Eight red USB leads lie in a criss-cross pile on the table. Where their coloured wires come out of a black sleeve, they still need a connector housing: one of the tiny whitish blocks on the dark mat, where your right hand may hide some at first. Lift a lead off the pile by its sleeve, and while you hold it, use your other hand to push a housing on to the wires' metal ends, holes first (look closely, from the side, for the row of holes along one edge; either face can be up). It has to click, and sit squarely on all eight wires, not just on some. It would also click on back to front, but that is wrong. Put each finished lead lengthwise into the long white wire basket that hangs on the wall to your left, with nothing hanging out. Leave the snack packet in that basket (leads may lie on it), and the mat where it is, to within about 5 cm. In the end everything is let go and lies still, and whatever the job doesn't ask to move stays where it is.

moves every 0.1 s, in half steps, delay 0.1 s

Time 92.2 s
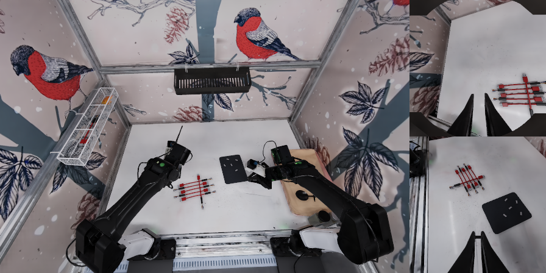C550 R550690339432571516525502597011 L458674346470579554595531508019

L543538440501490488500
L542536442501490488500
L543538444499490487500
L543540444499490487500
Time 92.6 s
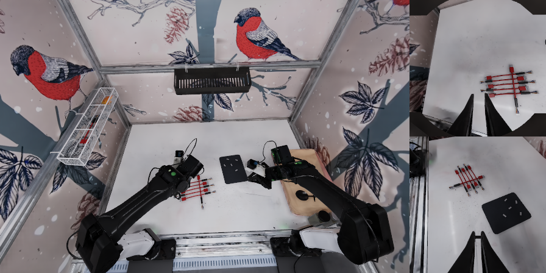C550 R550690339432571516525502597011 L468681338476581553597523508019

L544544446498490489500
L547548445496492488500
L549548446496492488500
L550548447496492485500
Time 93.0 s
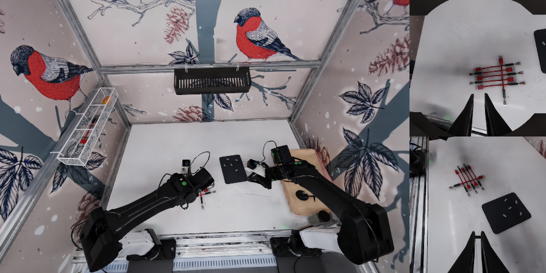C550 R550690339432571516525502597011 L477688330481583552598517509019

L552548448496492485500
L552548448496492485500
L552548448496492485500
L547544452496494485500
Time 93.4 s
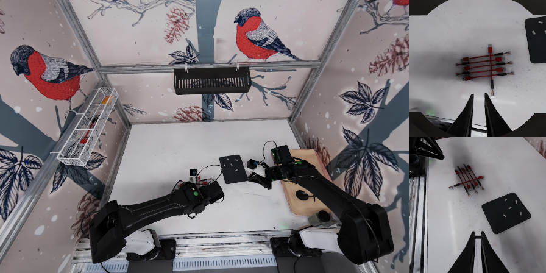C550 R550690339432571516525502597011 L487695323487585550599509510019

L530532463497494491500
L521532473497494493500
L515532481498496496500
L511536483497498498500
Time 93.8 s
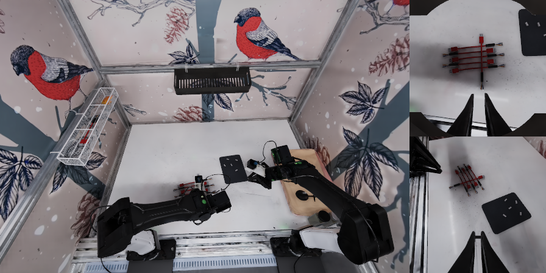C550 R550690339432571516525502597011 L494700318492587549599503512019

L503526485
L500522490
L495520494
L491524496
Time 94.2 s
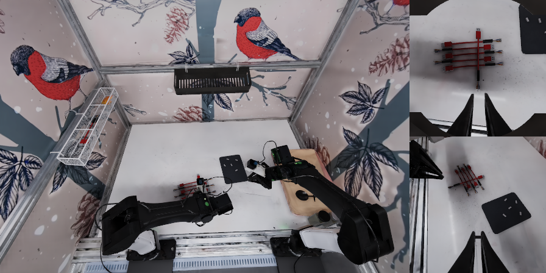C550 R550690339432571516525502597011 L497704318494587549599500513019

L488524497
L489520498
L489518498
L486518500
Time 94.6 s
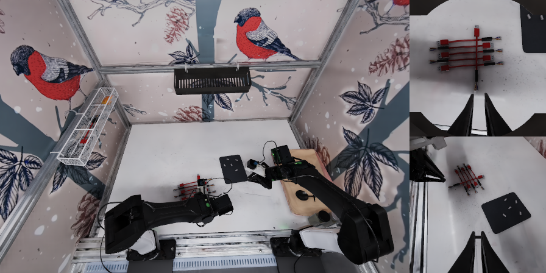C550 R550690339432572516525502597011 L498707318494587549599499513019

L484516499498502506500
L482512498498502506500
L483508496498502506500
L483506493497504508500
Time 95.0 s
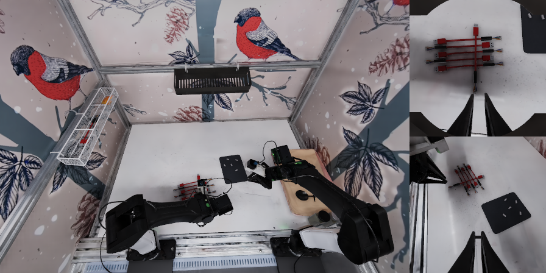C550 R550690339432572516525502597011 L498709319495587549599498514019

L482504495499504509500
L480504494499502509500
L482502495499502509500
L488500497498502506500
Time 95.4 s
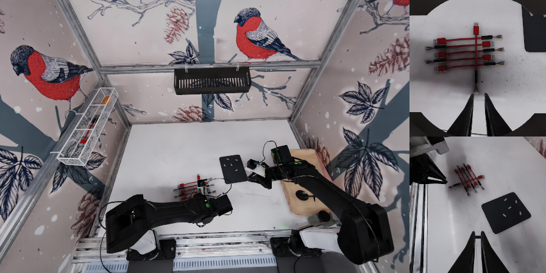C550 R550690339432572516525502597011 L498709318495587548599499513019

L491498499
L494498498
L496498499
hold
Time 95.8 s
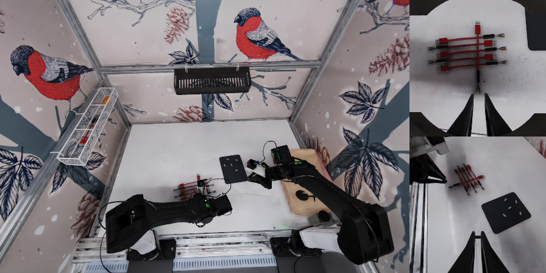C550 R550690339432572516525502597011 L496710318493588548599501512019

hold
L502496501
L502496501
hold
hold
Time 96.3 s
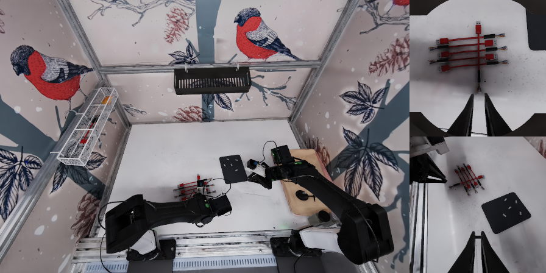C550 R550690339432572516525502597012 L496709318493588548599501512019

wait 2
L502508508502498497500
L503514517
L504528529505498493500
L509534537507500490500
L511536534505500489500
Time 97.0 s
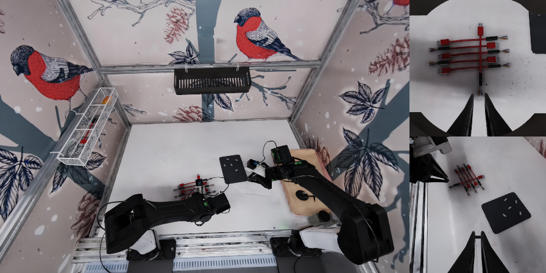C550 R550690339432572516525502597012 L495711320493587548599500514019

L512538528503502492500
L517534521
L514532515
L511530505497504501500
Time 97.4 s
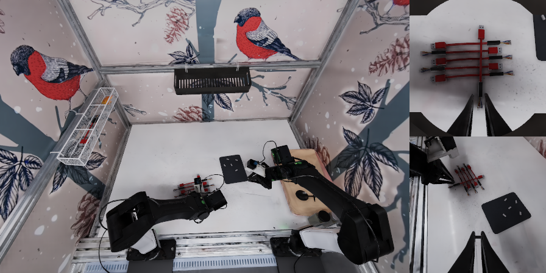C550 R550690339432572516525502597012 L494715324495586550599497515019

L509528501496504502500
L507530497494502505500
L505524496495502504500
L504524498495502504500
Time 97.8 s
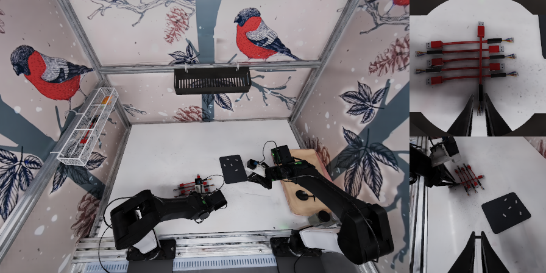C550 R550690339432572516525502597012 L494718325494587550599499514019

L505522496
L505520496
L505518496
L505516496
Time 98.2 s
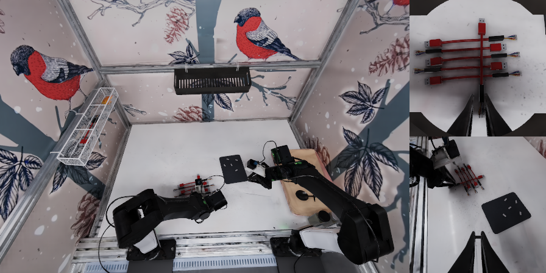C550 R550690339432572516525502597012 L494719325493587549599500514019

L505516496
L505516496
L504512498
L504506498
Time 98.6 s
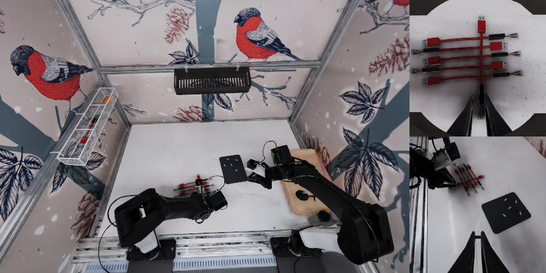C550 R550690339432572516525502597012 L494721325493587549599501514019

L503502499
hold
hold
hold
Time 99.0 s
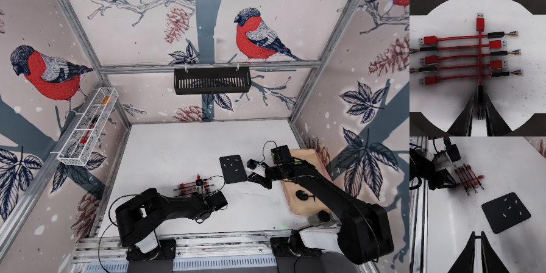C550 R550690339432572516525502597012 L495721325493587548599500513019

L498500499499500502481
L498500499499500502481
L500500500499500502493
L500500500499500502493
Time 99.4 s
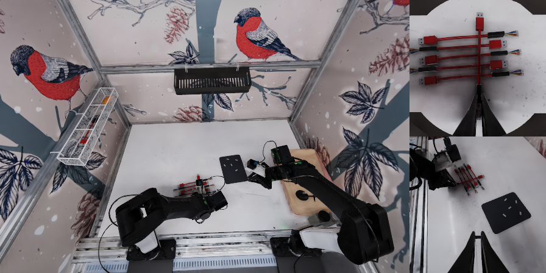C550 R550690339432572516525502597012 L495721324493587548599500513007

L500500500499500502493
hold
hold
R498500499502498501490 L503494502
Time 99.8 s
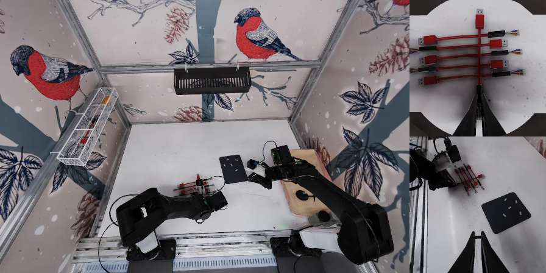C550 R550690339432572516525502597012 L495722324493588548599501513007

R497498501506496502490 L503488502
R493496500515490506490 L503474502
R489492502528486509490 L505462503
R483486500539478514490 L508442506503500492494
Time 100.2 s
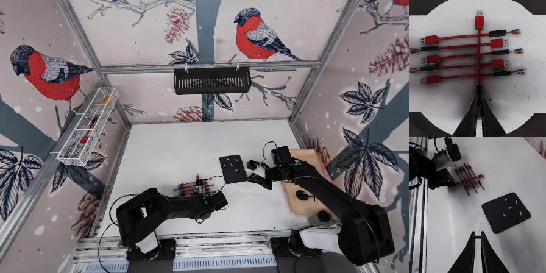C550 R550690339432571517524499597011 L494721324492588547599503513007

R478478504546474517490 L510426510503500488493
R474474506553470519490 L514422515506500477493
R472472510554468520490 L517426521506500470493
R471470507556468521490 L519438525507502458493
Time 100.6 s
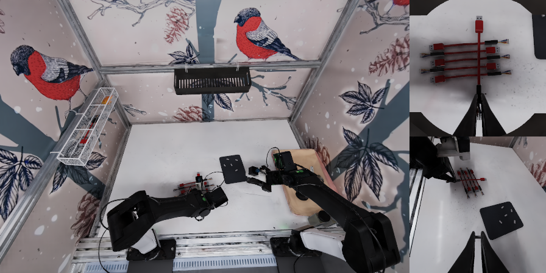C550 R548690338426564523515482597012 L495713325496588547599497513007

R470468509556468521490 L527446528507504451493
R471466507557468522490 L535452531507506444493
R473464508559468521490 L539456531506506441493
R474464506559466521490 L545454533508508438493
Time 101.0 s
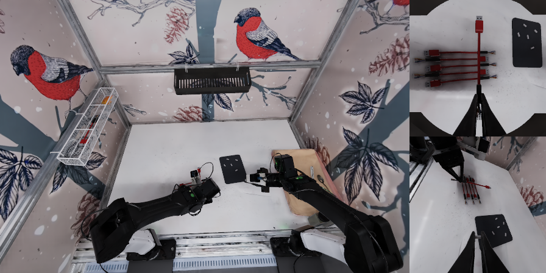C550 R545689338418552525504461592012 L496706329514586548596476514007

R474464506560468522490 L550448534512508436493
R475464505560468522490 L552442533513510434493
R476470503559468521490 L556436536515510432493
R478470504557468519490 L555432537516510431493
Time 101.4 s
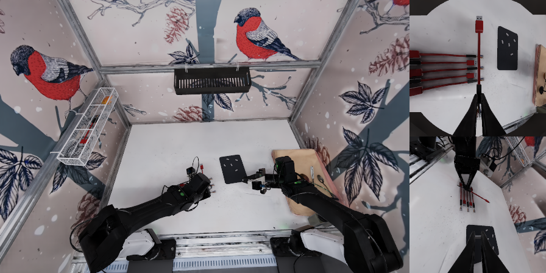C550 R542686337411538524496439579012 L499703333536580549587453514007

R478470504559468521490 L555428537516510431493
R479470503559468521490 L555424537517508429493
R480470501560470519490 L553418539518508428493
R481470499560470519490 L555414537519508426493
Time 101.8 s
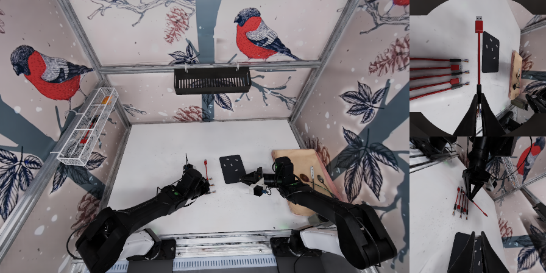C550 R539684337405525519492422562012 L503698338556567550571431512007

R482470498560470519490 L552416538518508428493
R482474498560470519490 L550416537518508428493
R483474496560470519490 L547412534519508426493
R483474496560470519490 L544406535522508425493
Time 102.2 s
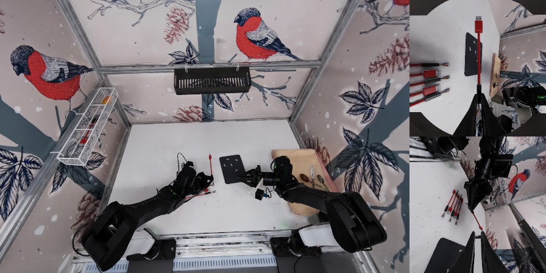C550 R536682338402513511492409540012 L508694343572547551549414511007

R483474493558470518490 L541400533522508425494
R474476492554472517490 L537396530524508429494
R469474496548476515490 L532396524523506434494
R473474501538484511490 L521404512523506448494
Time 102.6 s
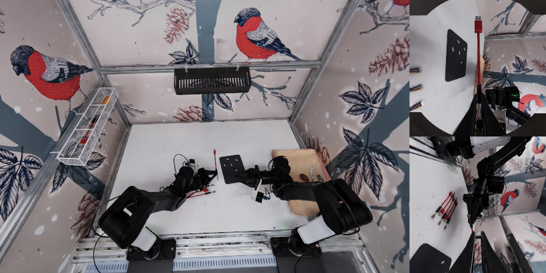C550 R533681336400505500495402519012 L514690349582526552524403510007

R477476506528492509490 L514414505523506460494
R480482508520496506490 L507424500520504470494
R479492510514498505490 L503440499517504475494
R478494514508500503490 L503452499514504480494
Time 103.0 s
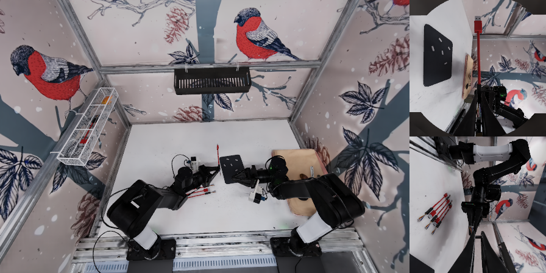C550 R529679335400501494498400507012 L516684351585511552509401506007

R480496515506502502490 L501458498512504482494
R480496518506504502490 L501460498513502485494
R481498521504506501490 L499460497513502487494
R485500521504506501490 L499462497512502489494
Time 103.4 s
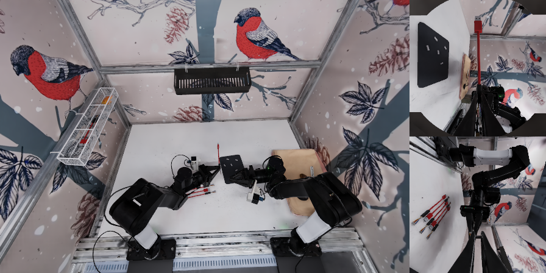C550 R527678334400501491499400504012 L516683351585508552506400505007

R490500522503506499490 L499464497512502489494
R495502521502506501490 L499468497511502491494
R495502521502506501490 L499474497510502492494
R495502518 L499484497506502495494
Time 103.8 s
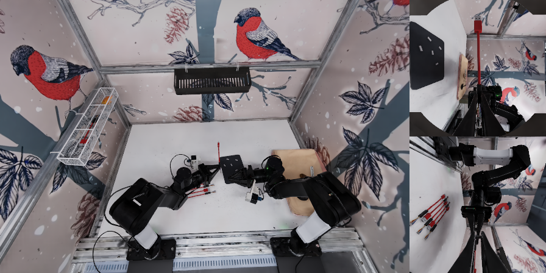C550 R526678334400500491499400503012 L516680351586503551503400502007

R495500518 L499492497
R496498517
R498498511
R499500504 L500504500
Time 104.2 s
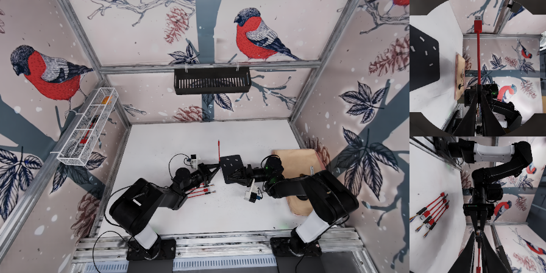C550 R525678336400500493500400503012 L516678351586500551500400499007

hold
hold
hold
hold
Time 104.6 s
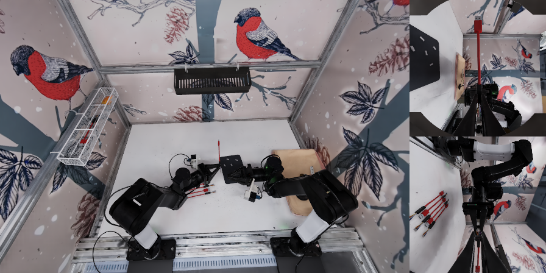C550 R525678337400500494500400502012 L516678351586500551500400500007

hold
hold
hold
hold
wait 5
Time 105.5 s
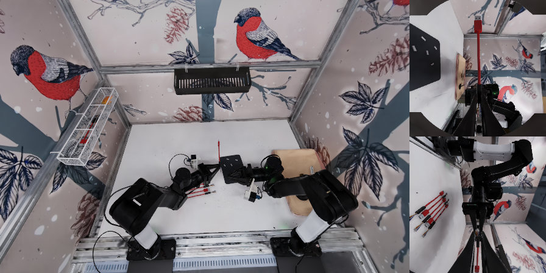C550 R525678337400500494500400502012 L516678351586501551501400500007

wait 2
R492500502
R482500502
R475500505
R474496509
R478492514
R480492515
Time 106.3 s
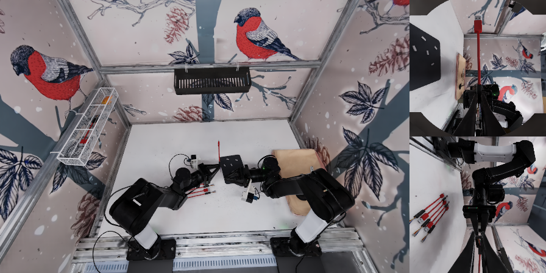C550 R522679336400500492499400503012 L516678351586501551501400500007

R482494516
R482496516
R484496516
R488494514
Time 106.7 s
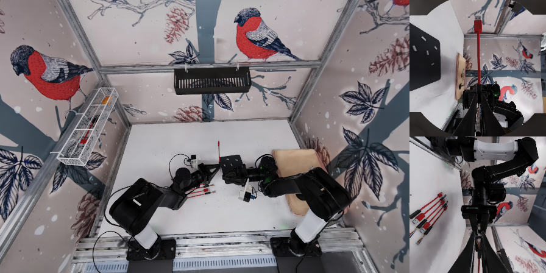C550 R519679337400500492499400503012 L516678351586501551501400500007

R494494513
R496494509
R496496509
R496496509
R497494508
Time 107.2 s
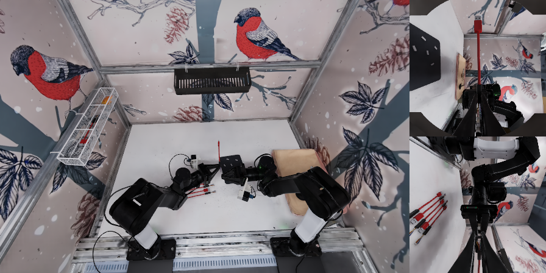C550 R518679337400500493499400503012 L516678351586501551501400500007

R498494506
R499496504
hold
hold
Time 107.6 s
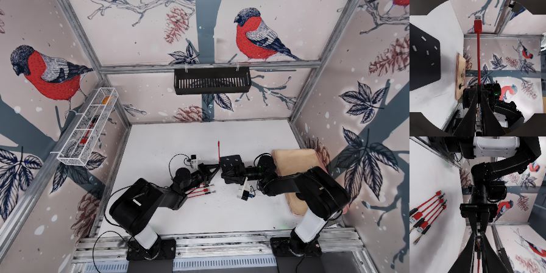C550 R518679338400500493499400503012 L516678351586501551501400500007

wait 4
R500500500 L500500500503500502494
L500500500505500503494
R499500504500504500490 L500500500505500503494
R500500510500506500490
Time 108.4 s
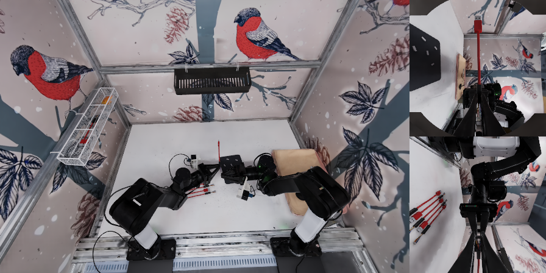C550 R518679338400500494499400503012 L516678351586501551501400500007

R501500513500508500490
R500500514500510500490
R499500512500508500490
R500500510500506500490
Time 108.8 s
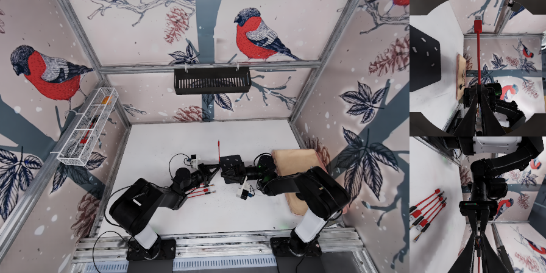C550 R518679340400501496499400503012 L516678351586501551502400498007

R502500508
R502500508
R502500508
R502500508
R502500508
R500500507
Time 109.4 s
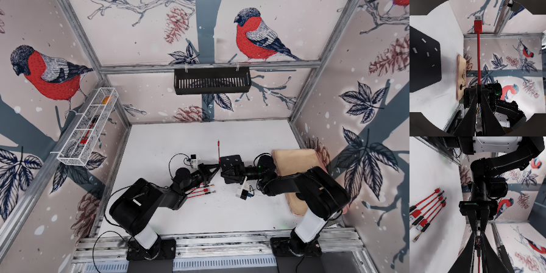C550 R518679340400501497499400503012 L516678351586501551502400498007

R501500506
hold
hold
hold
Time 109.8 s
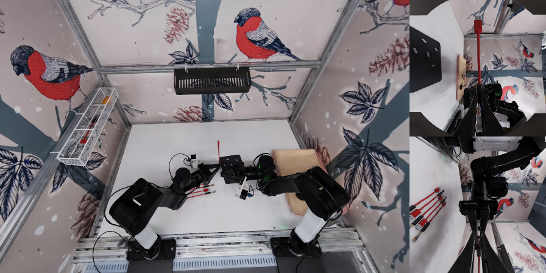C550 R518679340400501498499400503012 L516678351586501551502400498007

R506498516500508500490 L507502486500508500494
R510496531502516501490 L515506471497514501494
R513492545502522501490 L521508459497520501494
R516490559503528502490 L524512446496526502494
R521488572505536503490 L529514435496532502494
R523486583505540503490 L535516424495538504494
R524486582505540503490 L533518426495536504494
R522486581506540502490 L533518426495536504494
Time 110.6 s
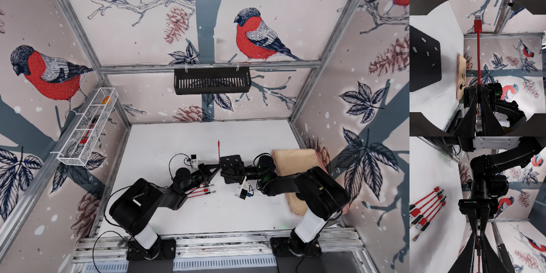C550 R518679341400501499499400504012 L516678351586501551502400498007

R522486581506540502490 L532516428496536502494
R522486581506540502490 L532516428496536502494
R518488563505530503490 L524512444496528502494
R515492549503524502490 L518510456497522501494
R512492540503520502490 L514508466497516501493
R512492540504518501490 L514508466497516501493
R509494530504514501490 L510506475499512502493
R508496524503512502490 L506504480499510502493
R506496519502510501490 L505502486500506500493
R505498513502506501490 L501502491
R503498507503504499490 L499502497500502500493
R502500501502500501490 L497500501500500500493
R501500498 L499498502500498500493
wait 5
R502502497
R502504497
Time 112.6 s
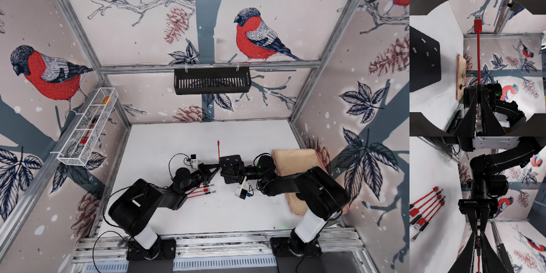C550 R517678341400500499500400503012 L516678351586501551502400498007

R501504498
R501504498
R501504498
hold
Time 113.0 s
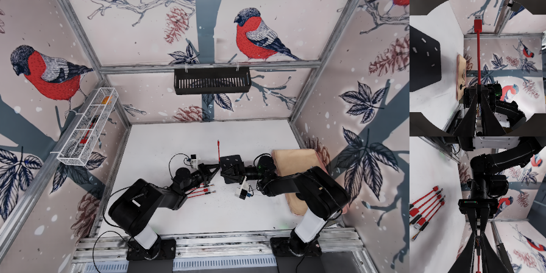C550 R518678341400500499500400503012 L516678351586501551502400498007

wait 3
R501502498498498499515
R501502498498498499515
R501502498498498499512
R497502493
R496502492
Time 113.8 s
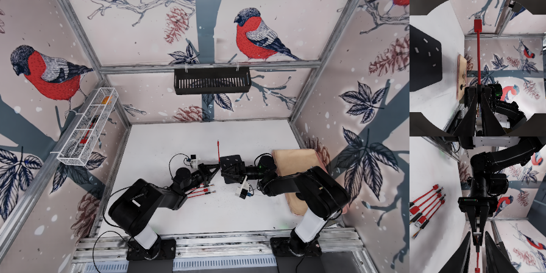C550 R518678341400500501500400503025 L516679351586502551503400499007

R496502492
R497502493
R499500494
R511500495
